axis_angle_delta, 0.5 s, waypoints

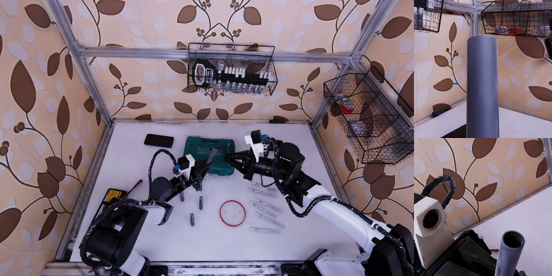R 293 -2 316, 32 95 -7, 87 -32 -37, 4. L 314 64 251, 52 -82 24, -85 -53 3, 13. Camera -107 92 909, 63 -3 -77, -2 -100 3

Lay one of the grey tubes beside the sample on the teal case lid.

right position: -0.4 -0.1 2.0; rotation: 0.57 -0.82 0.03 3.9; gripper: 0.0
left position: 0.0 0.0 0.4; rotation: -0.42 -0.91 0.02 1.3; gripper: 0.0
